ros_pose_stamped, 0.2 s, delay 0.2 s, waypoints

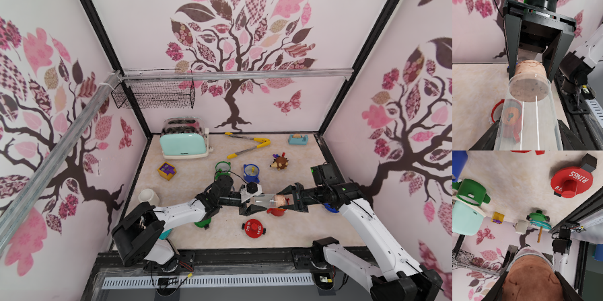R 166 -144 209, 15 79 -60, -97 0 -24, 47. L 169 -72 197, -3 -98 -22, -100 3 -1, 53. Camera -139 68 879, 65 0 -76, -2 -100 -1
right_pose: {position: {x: 0.1657, y: -0.1443, z: 0.2087}, orientation: {x: -0.667, y: 0.594, z: 0.231, w: 0.386}}
right_gripper: {position: 0.0465}
left_pose: {position: {x: 0.1689, y: -0.0721, z: 0.1968}, orientation: {x: 0.543, y: -0.561, z: 0.437, w: 0.446}}
left_gripper: {position: 0.0528}

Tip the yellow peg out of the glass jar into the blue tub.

right_pose: {position: {x: 0.1703, y: -0.1464, z: 0.2112}, orientation: {x: -0.669, y: 0.590, z: 0.226, w: 0.392}}
right_gripper: {position: 0.0012}
left_pose: {position: {x: 0.1730, y: -0.0702, z: 0.1988}, orientation: {x: 0.537, y: -0.559, z: 0.454, w: 0.440}}
left_gripper: {position: 0.0122}
